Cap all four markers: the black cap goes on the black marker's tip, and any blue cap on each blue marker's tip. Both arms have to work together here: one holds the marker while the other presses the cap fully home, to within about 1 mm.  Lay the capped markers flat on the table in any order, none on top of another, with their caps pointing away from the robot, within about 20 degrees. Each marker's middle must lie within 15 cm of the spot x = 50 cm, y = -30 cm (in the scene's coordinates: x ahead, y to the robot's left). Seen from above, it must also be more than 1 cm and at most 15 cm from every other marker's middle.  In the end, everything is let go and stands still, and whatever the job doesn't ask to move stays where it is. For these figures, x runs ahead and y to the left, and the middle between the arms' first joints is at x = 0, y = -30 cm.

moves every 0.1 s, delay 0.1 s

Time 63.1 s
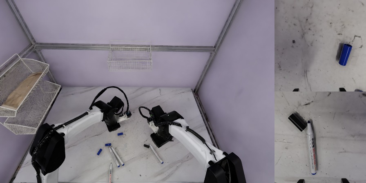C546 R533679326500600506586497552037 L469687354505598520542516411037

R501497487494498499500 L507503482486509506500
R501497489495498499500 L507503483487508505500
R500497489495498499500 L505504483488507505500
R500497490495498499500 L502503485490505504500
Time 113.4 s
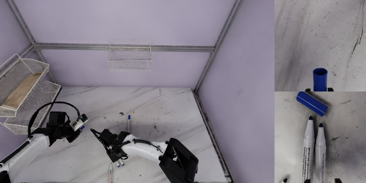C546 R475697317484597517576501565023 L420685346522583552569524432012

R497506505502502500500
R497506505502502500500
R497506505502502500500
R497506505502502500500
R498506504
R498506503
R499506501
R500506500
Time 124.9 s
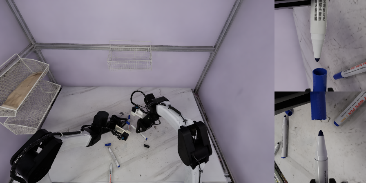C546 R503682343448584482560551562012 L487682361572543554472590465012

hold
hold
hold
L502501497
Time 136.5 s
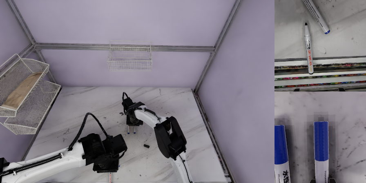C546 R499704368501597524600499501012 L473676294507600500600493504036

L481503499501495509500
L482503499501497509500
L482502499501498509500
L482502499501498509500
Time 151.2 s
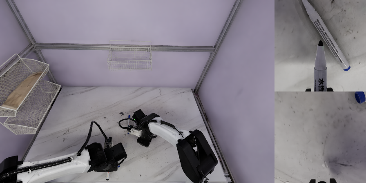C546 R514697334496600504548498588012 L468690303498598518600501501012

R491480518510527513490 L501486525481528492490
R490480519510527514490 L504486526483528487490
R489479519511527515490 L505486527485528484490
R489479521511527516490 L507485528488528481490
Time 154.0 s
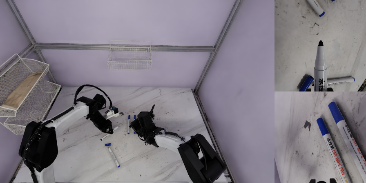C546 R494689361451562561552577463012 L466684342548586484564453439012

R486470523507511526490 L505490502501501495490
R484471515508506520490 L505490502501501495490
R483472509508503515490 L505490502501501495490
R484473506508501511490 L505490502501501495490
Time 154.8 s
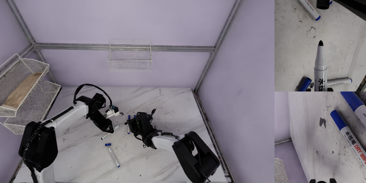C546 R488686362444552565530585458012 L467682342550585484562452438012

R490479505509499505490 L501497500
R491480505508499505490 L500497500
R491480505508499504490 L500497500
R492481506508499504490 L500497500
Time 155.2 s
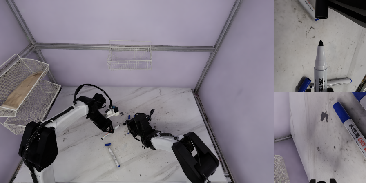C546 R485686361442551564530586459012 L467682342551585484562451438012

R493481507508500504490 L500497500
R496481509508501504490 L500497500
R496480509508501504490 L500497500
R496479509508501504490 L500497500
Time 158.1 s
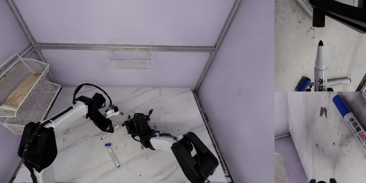C546 R483686360441552562532585458012 L467681342551585485562451438012

R496483506504499499490
R497483506505500500490
R497482507506500501490
R496480508507500501490
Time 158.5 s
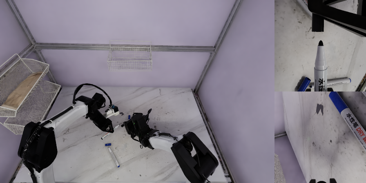C546 R483687359442555560534583456012 L467681342551585485562451438012

R496479508507500502490
R496479508507500502490
R496479508507500502490
R496479508507500502490
R496479508507500502490
R497480508507500502490
R497482507506500502490
R498485505505500502490
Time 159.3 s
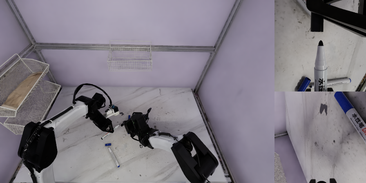C546 R482685360442554561534584458012 L467681342551585485562451438012

R498486504504500502490
R499487504504500502490
R499486504504500502490
R499487504504500502490
R499487504504500502490
R499487504504500502490
R499487504503501502490
R499487504503501502490
R499487504503501502490
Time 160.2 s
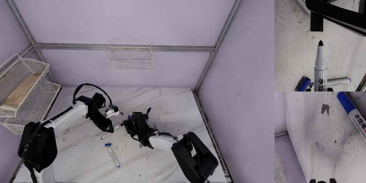C546 R482685360442554561535584459012 L467681342551585485562451438012

R499489503503500502490
R499489502503500502490
R499489502503500502490
R499489502503500502490
R499489502503500502490
R499489502503500502490
R499490502503500502490
R499491502
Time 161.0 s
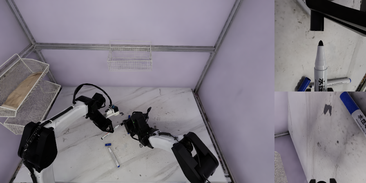C546 R482684360442553562534585459012 L467681342551585485562451438012

R500494502
R500497501
R500498501
R500498501
R500497501
R499496501500500500490
R499496500
R498495500500500499490
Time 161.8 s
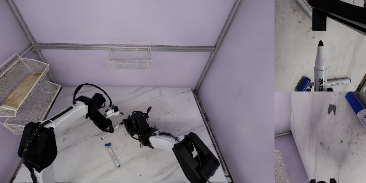C546 R481682361441551562533586461012 L467681342551585485562451438012

R499497499
hold
R501502499
R502503499
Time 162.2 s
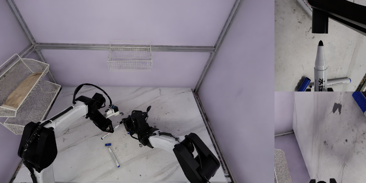C546 R481680361441550563533586462012 L467681342551585485562451438012

R502503499
R502503499
R502503499
R502503499
R502503499
R501502499
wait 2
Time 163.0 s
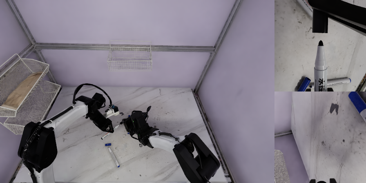C546 R481681360441552562534585461012 L467681342551585485562451438012

hold
hold
R498499498
R495499496500498500490
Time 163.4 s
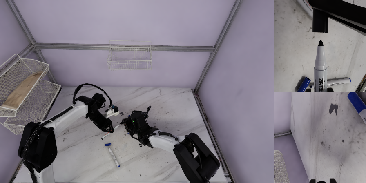C546 R481681360442552562534585461012 L467681342551585485562451438012

R495500496
R495500496
R493499495500498501490
R493499495
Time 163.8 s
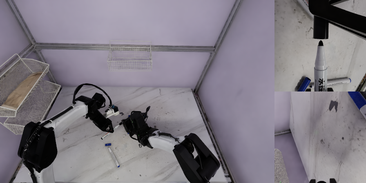C546 R480681359441553561535585461012 L467681342551585485562451438012

R493499495500498501490
R494499496
R495499497500498501490
R494499496
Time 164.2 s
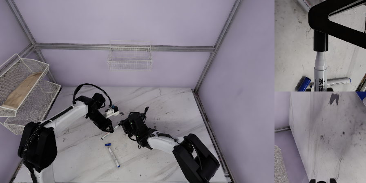C546 R478681357440553560536585462012 L467681342551585485562451438012

R494499495500498501490
R493499495
R493499495500498501490
R493499494500497501490
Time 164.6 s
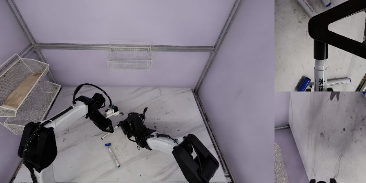C546 R477681356439553560537585462012 L467681342551585485562451439012

R493499495
R493499494
R492499493500497501490
R492499493500497501490
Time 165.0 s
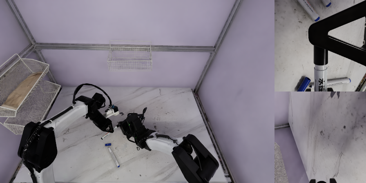C546 R476681355439553559537585463012 L467681342551585485562451439012

R490499492500496501490
R489499490499495501490
R488499490499495501490
R487499488499494501490
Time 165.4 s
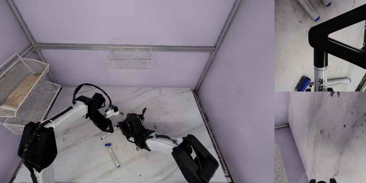C546 R475681355439553559537585462012 L467681342551585485562451439012

R485499486500494501490
R485499486500493501490
R486499487500493501490
R500500500500500500490
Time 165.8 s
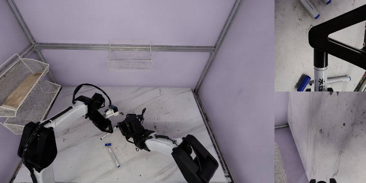C546 R475681354440553560537585462012 L466681342551585484562451439012

L501500502
hold
R498500498
R498500498
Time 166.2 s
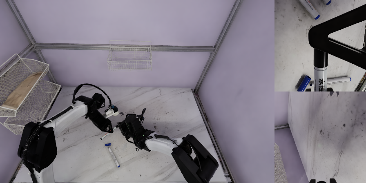C546 R475681355440553560537585462012 L466681342551585484562451439012

R496500496499498501490 L502499502501500499490
R494501493499497501490 L503499504
R492500492499496501490 L504498505502500498490
R490501489498495501490 L505498506503500498490
R488500487498494502490 L506497508504500497490
R486500485498493502490 L506496509505501497490
R486501485498493502490 L506496509505501497490
R485500483498492502490 L508495511506501496490
R483501481497491503490 L509494513507500495490
R481501479497490503490 L510494515508501495490
R479501476496489503490 L512493517509501494490
R477501474496487504490 L513492518510501493490
R477501474496487504490 L513492518510501493490
R475501472496486504490 L514491520511501492490
R473500470495485504490 L516490522512501492490
R472500467495484505490 L517488524513501491490
R470501465494483505490 L518487526514501490490
R469501464494482505490 L519487527515501490490
R469501464494482505490 L519487527515501490490
R468501461494481506490 L520485529516502489490
R466500459493480506490 L522484530517502488490
R464500456493479506490 L523483532518502488490
R462500454493478507490 L524482534518502487490
R461500452492476507490 L526481536519502486490
R461501452492476507490 L526481536520502486490
R459500449492475507490 L527479537520502486490
R457500447491474507490 L528478539521502485490
R456500444491473508490 L529477541522503484490
R500500500500500500490 L500500500500500500490
hold
R497500497
R497500497
R497500497500498500524
R497500497500498500524
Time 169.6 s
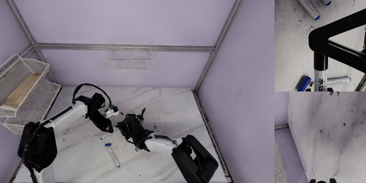C546 R474681354441553560538585462014 L467681342551584484562451439012

R497500497499498501520
R498500498
L499500497
L499500497
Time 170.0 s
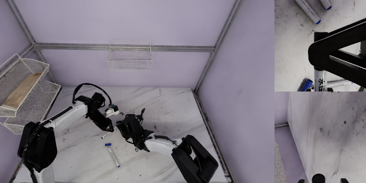C546 R474681354440553559538585463036 L467681344552584487562452437012

L499500497
R504496495 L499500497
R510492491500500500500 L499500497
R519489488500499495500 L501501500498498503490
R528493484499499490500 L502503502498497505490
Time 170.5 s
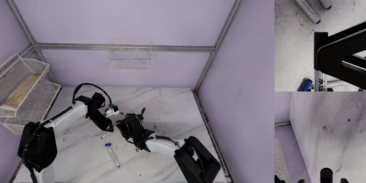C546 R474677353438552560537586464036 L467681343552584486562452438012

R533506489497497482500 L506506509499493510490
R535517494495496475500 L507511516499489515490
R536525501494494470500 L507517522500485519490
R534521503494492469500 L505521525500481521490
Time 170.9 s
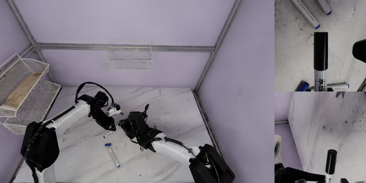C546 R481672350443558558548581466036 L471680345548587488567455441012

R534519503493491469500 L503522526501479522490
R535523502492490468500 L503521528503477522490
R536528501489489468500 L502520529505476521490
R537533500487488467500 L502520529506475521490
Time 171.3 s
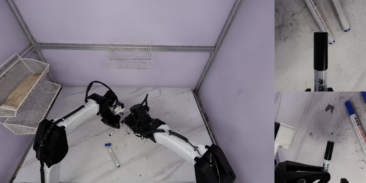C546 R489669353453570554568567471036 L475685351534594495583468454012

R539534499485487467500 L501519529508475520490
R539531497485486468500 L502519531509474519490
R539529497484485470500 L501518531511474517490
R539528496482484471500 L502518532513474516490
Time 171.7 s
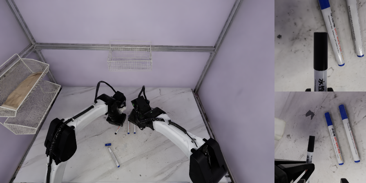C546 R497670357467584544586546477036 L479689357519598505594483471012

R540528495480483472500 L501518531514474514490
R540528494479483473500 L501517531515475513490
R539528491478483475500 L499519528513480510490
R537527489478484478500 L497519524511484508490
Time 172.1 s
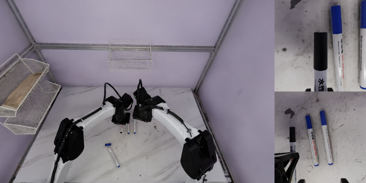C546 R505671360480593531596525487036 L482693362507598516599495490012

R531525487480487482500 L495517520509488507490
R525524485483490486500 L494516516508492506490
R520523485485493489500 L495516513506495505490
R516522488487496491500 L495517510505497505490
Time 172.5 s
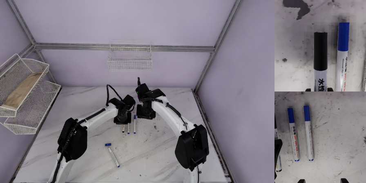C546 R511672360489597520599512498036 L482697366503598522600497500012

R515521491488497492500 L493520508504497506490
R514521492489498492500 L492521506503497506490
R512521492490499493500 L492522506503498506490
R511521492491500494500 L492522505503498506490
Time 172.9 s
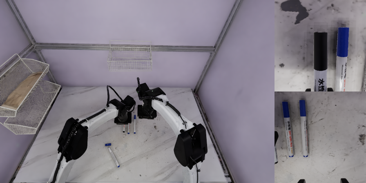C546 R513672360491598516600509502036 L483698367503597523600497500012

R510520492491501494500 L493519506503498506490
R510520493491502494500 L493516506503498506490
R510520493491502494500 L493513506503498506490
R510521493492502495500 L493512505503498506490
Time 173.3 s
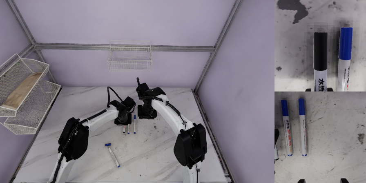C546 R513672360492598515600508502036 L483700367503597523600497500012

R509521493492502495500 L492512505502498506490
R509521493492502495500 L492512505502498506490
R509521493492502495500 L492512505502498506490
R510521493492502495500 L492512505502498506490
R509521493492502495500 L492512505502498506490
R509520493492502495500 L493510505502498505490
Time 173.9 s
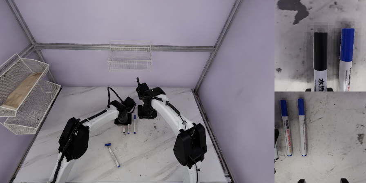C546 R513672360492599515600508502036 L482702367502597523600498501012

R508518492492501495500 L495505504502499503490
R508518492493501496500 L498500503
R508516493493501496500 L499498502
R507516493494501496500
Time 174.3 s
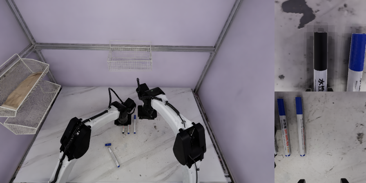C546 R514673359493599514600507502036 L481704368498597525600501502012

R507516493493501496500
R507516493494501496500
R507516493494501496500
R507516493494501496500
R507516493493501496500
R507516493493501496500
R506515494494501497500
R506512494495501497500
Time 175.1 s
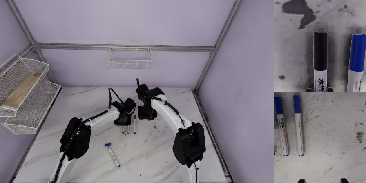C546 R514674359494599513600506502036 L481704368498597525600502502012

R506511495495501497500
R506511495495501497500
R506510495495501497500
R505510495495501498500
R505510495496501498500 L500498500501500500518
R505510496496501498500 L500498500501500500518
R505510495496501498500 L500498500501500500516
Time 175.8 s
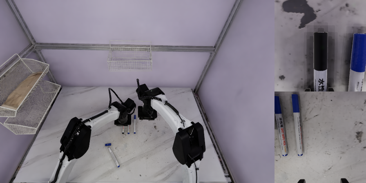C546 R514674359494599512600505502036 L481704368498597525600502502021

R505510496496501498500 L501497500
R505510496496501498500 L501497500
R504510496496501498500 L501497500
R504510496496501498500 L501497500
R504509496496501498500 L501497500
R504509496496501498500 L501489500
R504510496496501498500 L501480500
R499509491496499498500 L493468498499502501500
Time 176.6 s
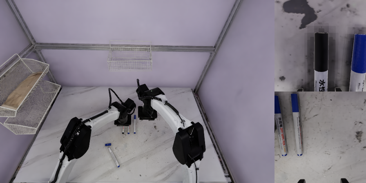C546 R514675359495599512600505502036 L481704368497597525600502502029

R494509486496497498500 L488455497499505501500
R494509485496497498500 L488456497500505501500
R485508478497494498500 L478460494499509502500
R477504473498491499500 L468468492498512503500
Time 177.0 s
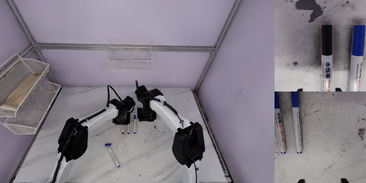C546 R513676356495599509600504503036 L478697366496597523600505498029

R473501470499490499500 L460475489496514504500
R470495468500489501500 L456483486494515504500
R471492469501489501500 L458488484493517504500
R471493468501489501500 L459492483493519503500
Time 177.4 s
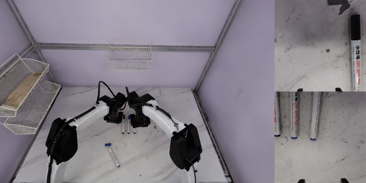C546 R504678348496600507599503516036 L466690364493598521599509488029

R481495477500492501500 L473493487495515501500
R481496476500492501500 L473492488495516500500
R480496474500492501500 L471492488495517500500
R475496469500490501500 L464493484494518500500
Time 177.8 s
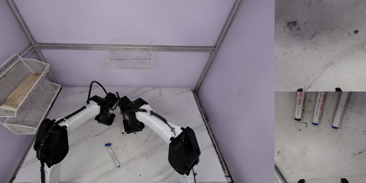C546 R496678340495600506596504526036 L454690360492598516596512474029

R479495474500492501500 L472493489496514499500
R479495475500492501500 L473492490496515499500
R479496474499492500500 L472494488495517498500
R474495470499490500500 L465495485494519498500
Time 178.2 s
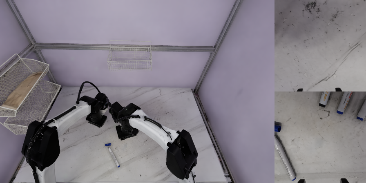C546 R488678332494600506593504537036 L443689356492599512592512462029

R478495475499492500500 L473494488495515498500
R479497477499493500500 L473493489496515497500
R481501477498493499500 L472495487495517497500
R478503473498492498500 L466496483494519497500
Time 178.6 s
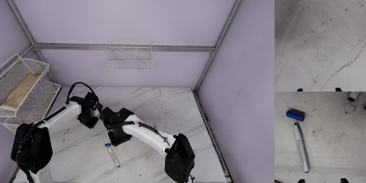C546 R479676325491599507588505547036 L432688354493599510586511450029

R482505477497493498500 L473495487495515497500
R488507483497495497500 L476495488495515497500
R495507489497498497500 L481496487496515496500
R496506491497499497500 L482497486495514495500
